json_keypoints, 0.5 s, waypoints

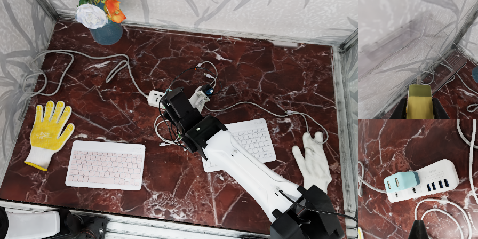R 378 32 97, 51 26 -82, -40 -77 -50, 0. L 339 499 410, 50 59 -64, 75 -66 -2, 27. Camera 141 2 777, 29 3 -96, 12 -99 0
{"right": {"points": [316.0, 0.7, 195.0, 381.5, 39.8, 101.8, 373.5, 24.4, 91.9]}, "left": {"points": [279.5, 428.4, 486.8, 357.1, 483.3, 409.9, 321.6, 514.5, 410.8]}}

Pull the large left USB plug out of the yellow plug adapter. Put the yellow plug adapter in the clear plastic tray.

{"right": {"points": [316.1, 0.7, 195.1, 381.5, 39.8, 101.8, 373.5, 24.4, 91.9]}, "left": {"points": [307.0, 501.0, 473.2, 381.4, 556.9, 396.9, 367.8, 571.6, 396.9]}}
